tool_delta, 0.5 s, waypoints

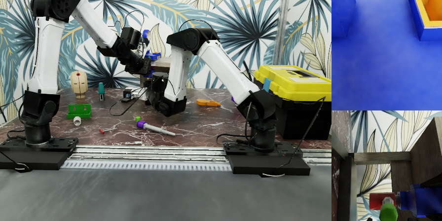R -71 265 1089, -26 -9 96, 2 -100 -8, 30. L -82 211 1122, 36 47 80, 91 2 -42, 26. Camera 354, 0 32 95, 100 0 0

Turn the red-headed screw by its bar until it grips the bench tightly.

R495501502499497500500 L499502500498499500474
